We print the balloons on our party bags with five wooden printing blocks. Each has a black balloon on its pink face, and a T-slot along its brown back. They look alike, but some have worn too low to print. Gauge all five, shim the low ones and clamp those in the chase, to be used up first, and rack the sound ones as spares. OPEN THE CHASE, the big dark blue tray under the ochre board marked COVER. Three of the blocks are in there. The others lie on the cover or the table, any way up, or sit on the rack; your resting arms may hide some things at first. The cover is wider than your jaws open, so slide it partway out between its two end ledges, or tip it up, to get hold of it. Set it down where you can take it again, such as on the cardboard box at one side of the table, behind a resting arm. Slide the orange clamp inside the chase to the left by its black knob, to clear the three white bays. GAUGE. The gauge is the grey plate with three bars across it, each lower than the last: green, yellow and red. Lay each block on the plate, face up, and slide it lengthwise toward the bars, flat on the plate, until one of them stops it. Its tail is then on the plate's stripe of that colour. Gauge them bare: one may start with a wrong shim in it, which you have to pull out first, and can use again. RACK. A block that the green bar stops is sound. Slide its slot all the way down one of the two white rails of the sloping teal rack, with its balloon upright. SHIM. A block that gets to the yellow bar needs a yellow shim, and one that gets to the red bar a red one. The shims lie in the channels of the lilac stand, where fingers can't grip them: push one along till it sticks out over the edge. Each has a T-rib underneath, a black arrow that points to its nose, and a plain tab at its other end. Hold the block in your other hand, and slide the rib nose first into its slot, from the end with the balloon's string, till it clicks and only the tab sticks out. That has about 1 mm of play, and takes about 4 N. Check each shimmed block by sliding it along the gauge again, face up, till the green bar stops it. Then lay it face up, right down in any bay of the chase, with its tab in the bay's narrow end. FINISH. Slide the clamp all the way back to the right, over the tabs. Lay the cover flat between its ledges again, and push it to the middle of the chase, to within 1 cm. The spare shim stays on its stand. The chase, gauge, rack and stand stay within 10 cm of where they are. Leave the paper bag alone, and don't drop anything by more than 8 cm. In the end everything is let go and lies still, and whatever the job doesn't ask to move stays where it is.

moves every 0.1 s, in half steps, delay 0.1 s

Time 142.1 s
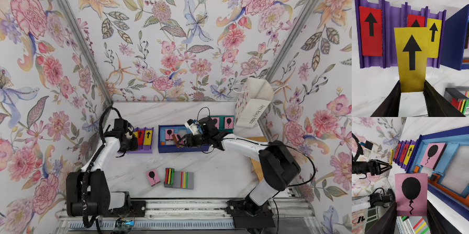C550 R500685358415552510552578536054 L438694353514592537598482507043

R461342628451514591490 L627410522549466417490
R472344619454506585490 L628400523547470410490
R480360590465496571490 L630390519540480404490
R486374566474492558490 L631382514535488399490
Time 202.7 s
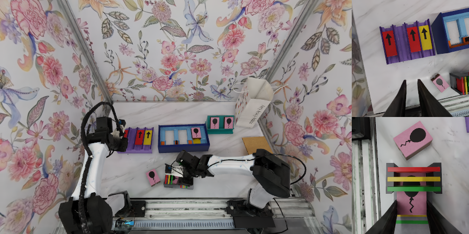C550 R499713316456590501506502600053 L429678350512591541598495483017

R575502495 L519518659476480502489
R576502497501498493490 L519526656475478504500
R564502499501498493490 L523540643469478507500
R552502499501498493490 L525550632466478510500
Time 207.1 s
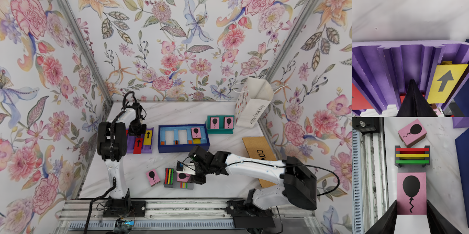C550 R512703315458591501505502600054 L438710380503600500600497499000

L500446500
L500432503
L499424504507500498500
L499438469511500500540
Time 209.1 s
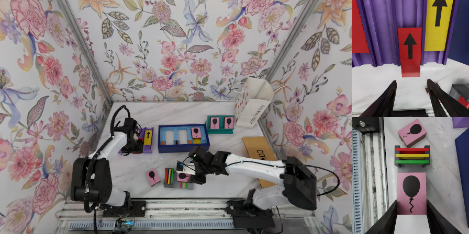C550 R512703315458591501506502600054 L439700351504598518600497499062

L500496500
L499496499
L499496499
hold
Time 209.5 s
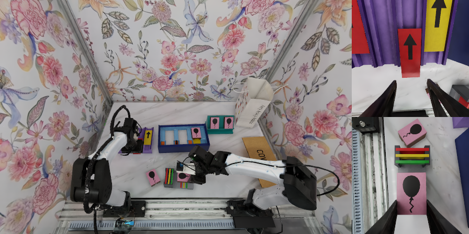C550 R512703315458591501506502600054 L439700351504598519600496499062

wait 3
L500506500
L500514503
L500526506
L502534510
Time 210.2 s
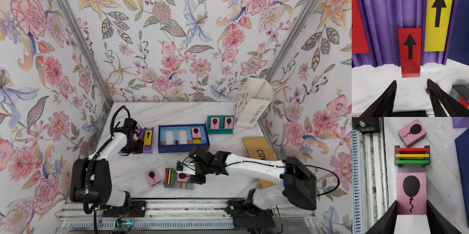C550 R512703315458591501506502600054 L439701351504598519600496499062

L500538511
L501540514
L501534514
L501528514
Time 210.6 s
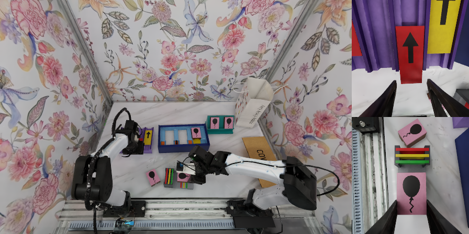C550 R512703315458591501506502600054 L439705352504598519600496499062

L500520508
L500514506
L500512503
L501510501
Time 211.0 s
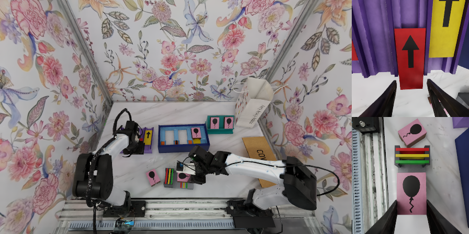C550 R512703315458591501506502600054 L439707353504598521600496499062

L501512501
L500512500
L500510500
L500506500
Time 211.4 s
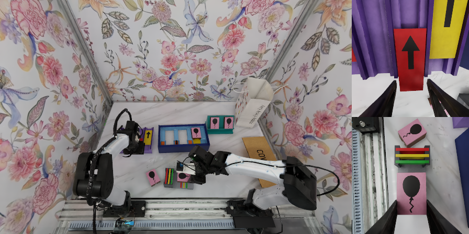C550 R512703315458591501506502600054 L439708353504598520600496499062

hold
hold
hold
R496490516496514507490 L501500499500500500468
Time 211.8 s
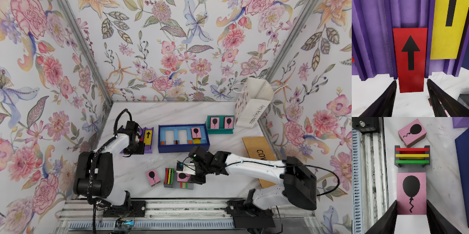C550 R512703315458591501506502600053 L439708353504598519600497499062

R493480531491528516490 L501500499500500500468
R487464556481548529490 L500500500500500500483
R480448569473560541490 L500500500499498499487
R475436575470566551490 L500500500499498499487
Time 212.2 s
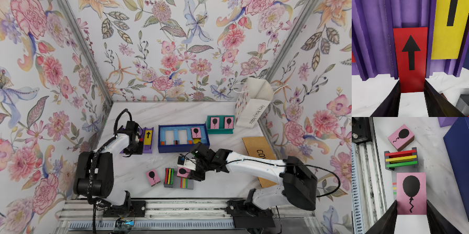C550 R512701321453588504522507597053 L438708353503598519600497499044

R471426576467568557490 L501500499499500499487
R469418578464566562490 L501478499
R469416581463564564490 L503456500
R472412583460560567490 L519424503508494491490
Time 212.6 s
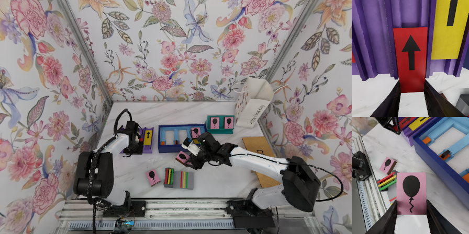C550 R510694335437577512551529581054 L438708353503598518600497499044

R475408586460556570490 L534396510519488482490
R477404590459552574490 L564390513535476462490
R477402596458550575490 L591396513544470446490
R480398598456546577490 L612406511544468429490
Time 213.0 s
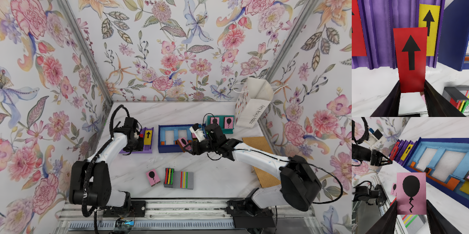C550 R509683350422559523561560552054 L444696354511595528599487504044

R483390601459542580490 L619414509542468419490
R489382604460536582490 L624408513536472411490
R493378605460532585490 L627394516534478404490
R497378601462524582490 L629380513530488400490
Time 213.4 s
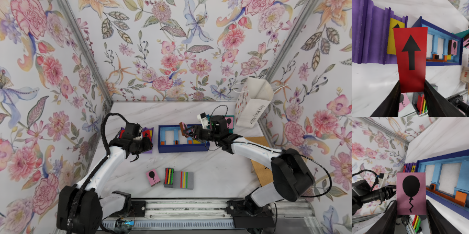C550 R508672367413536534544587520054 L461687351537580547587452512043

R502380592467518581490 L632372507525496396490
R503394571476512568490 L630364497520506396490
R504406555481506556490 L630356489515514395490
R500430527492502539490 L625348479508526396490
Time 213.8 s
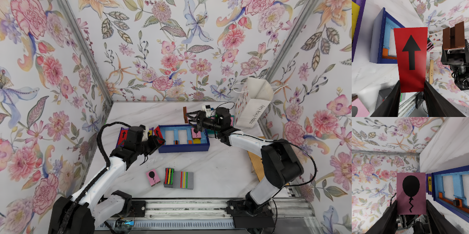C550 R510660383410513541513599496054 L480677350566553553556418511043

R499448510500498524490 L620342470507534398490
R500466500503498514490 L619350477506538411490
R500476500506498508490 L620366485505538423490
R500480500509498505490 L595394512508526447490
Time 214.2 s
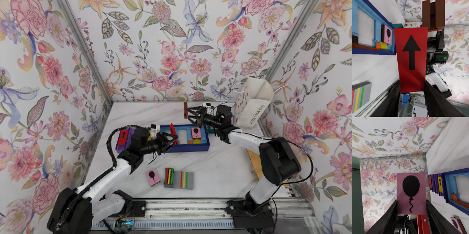C550 R510655385409505542502600491053 L499664347589521541519402510043

R500480500509498505490 L568406533513514463490
R500484500507498504490 L536406541520506472490
R501490501 L518412536523502478490
R501496501 L506430520522502482490
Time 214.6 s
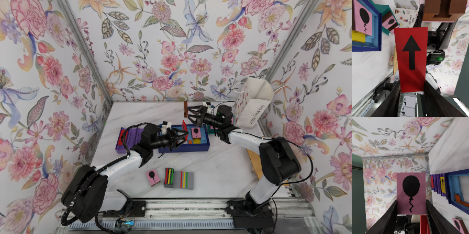C550 R509653385409502541499600493053 L510660350594510533506401514043

L500440511519502485490
L500444508516500488490
L500446506516500488490
L500448506515500489490
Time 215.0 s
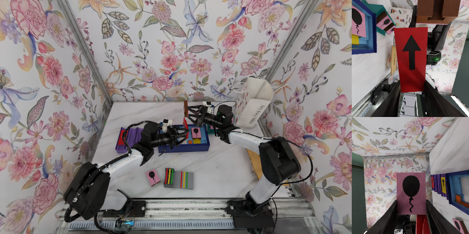C550 R510652385409501541499600494053 L511659352594508532504401512043

L500448506517500491490
L500454506515500492490
L500466503511500494490
L497482500507500495490
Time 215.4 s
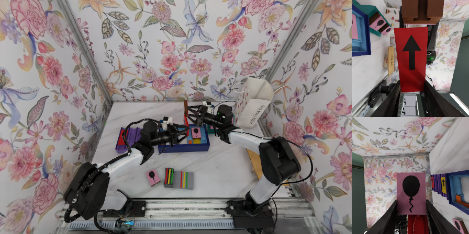C550 R510652385409501541499600494053 L511654353594503533501400507043

L499492499
L499496499
hold
hold
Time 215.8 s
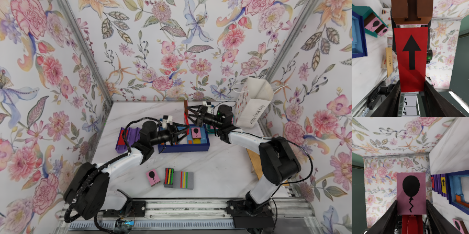C550 R510652385409501541499600494053 L511652353595501533499400505043

hold
L501500501500498500490
L504500504500494500490
L505498513500492500490
L508498518501492499490
L505498524501492499490
L507500525
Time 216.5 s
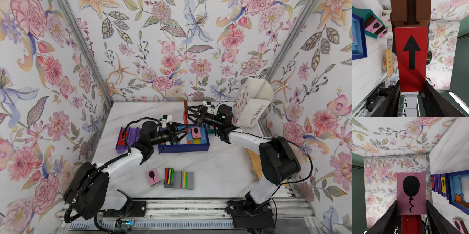C550 R510652385409501541499600494053 L511652354594500535499400504043

L505504524
L505508518
L506508514
L505508513
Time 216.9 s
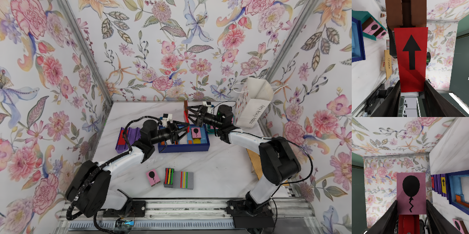C550 R510652385409501541499600494053 L512651355594499535498400503043

L505510513
L503510511
L503510511
L503508508
L500504506
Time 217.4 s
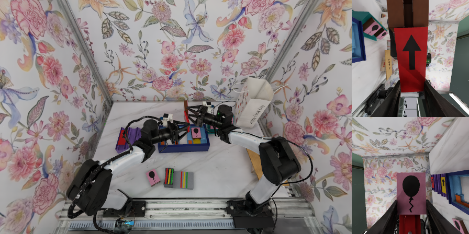C550 R510652385409501541499600494053 L512652356594500535498400504043

hold
L496500502
L496500502
L493500502
L490500502
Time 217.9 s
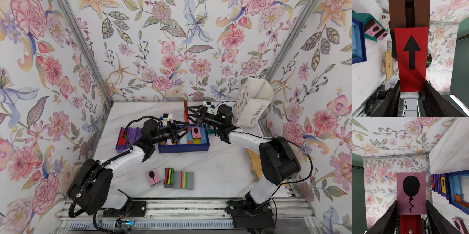C550 R510652385409501541499600494053 L512652357593500536498400504043

L486500506500510500490
L483500509500520500490
L482502516500524500490
L484502515500524500490
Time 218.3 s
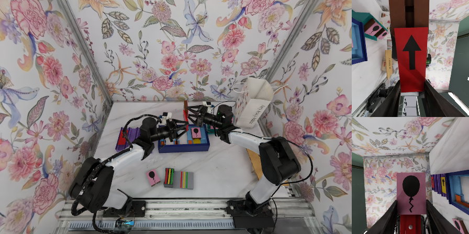C550 R510652385409501541499600494053 L510652359595500532498400504043

L488502513500518500490
R497500494 L491500516500510500490
R497500494 L492500517
R495500493 L494500519
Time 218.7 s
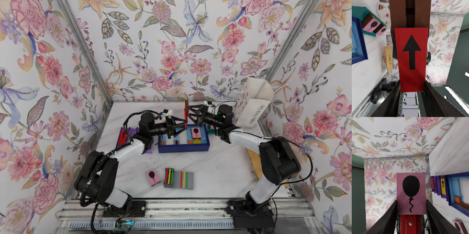C550 R511652387410501543499600494053 L509652361597500522498400505043

R495500493 L494500516
R495500493 L495500512
R495500493 L495500509
R495500493 L495500509
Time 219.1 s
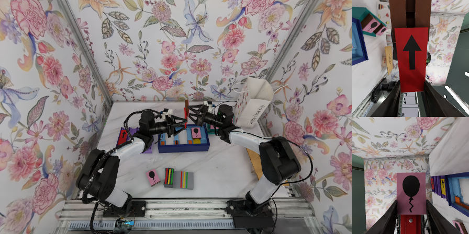C550 R511652387410501543499600494053 L509652362598500522498400505043

R497500494 L493500507
L496500504
hold
R502500504
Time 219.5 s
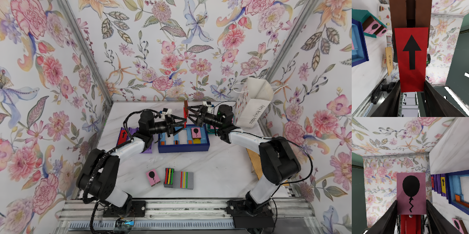C550 R510652385409501541499600494053 L508652363597500523498400505043

R502500504
R502500504
R502500504
R503500503
R497498492500498500490 L495502512500496500490
R492496479500492500490 L491504522500490500490
R486492462503484500490 L486508539497484500490
R484490450504478501490 L481512550496478502490
R480488433504474501490 L477510563496474502490
R477486413504468501490 L469512578494468503490
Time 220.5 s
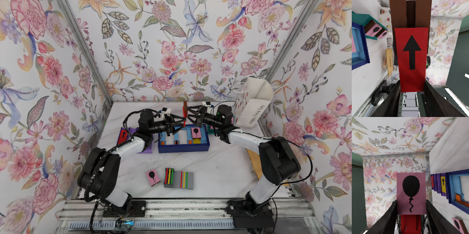C550 R509652385409502540499600494053 L508653365597499524498400505043

R472484398504462501490 L464512592494462503490
R464482383506456503490 L456512604494454503490
R457482379506450503490 L451516612494448503490
R468488399503458503490 L458516587494458503490
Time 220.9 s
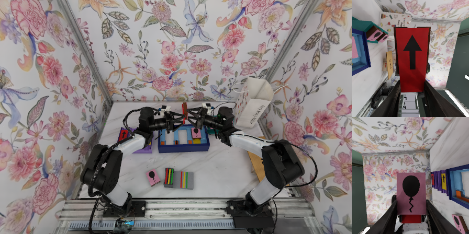C550 R509652380408501539499600495053 L507653370596500526498400505044

R471488408503458503490 L461516581493458502490
R471486408504458501490 L461512581493458502490
R468482408506456503490 L459510580493458502490
R468482408506456503490 L459510580494456500490
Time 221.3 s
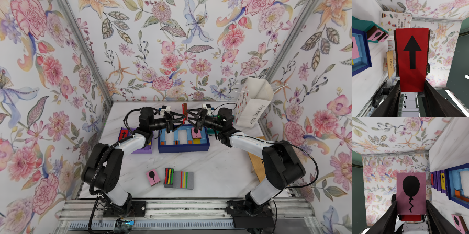C550 R509652380408502540499600494054 L507653370597500525499400505044

R468484408506456503490 L459512580493456502490
R468484408506456503490 L459512580493456502490
R473486418504462501490 L465510571493462502490
R477486427503466503490 L470510559494468500490
R485488443503476503490 L479508543494476500490
R493490461503484503490 L488506527494486500490
R497492473503490503490 L495504514494492500490
R502494486501496501490 L502502504496498502490
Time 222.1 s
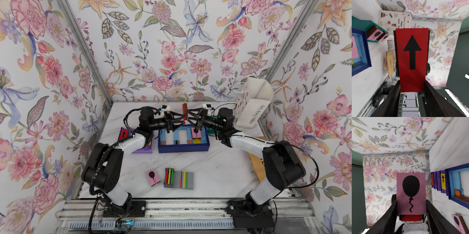C550 R509652380408502540499600494054 L507653370597500525498400505044

R505494491501500501490 L504502498496502502490
R508494497501504501490 L507502493497506500490
R508494497 L507502493497504500490
R507494495 L507504493497504500490
R507496495 L505504494
R507496495 L507502493
R508494494 L507504493
R507494495 L505502494
R507496495 L505502494
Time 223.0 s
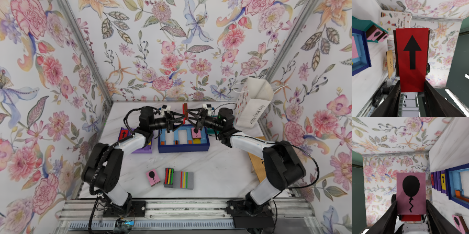C550 R509652380409502541499600494054 L507653370597500524499400505044

R506496497 L503502497
R504496498 L503502497
R501496499
R501496501
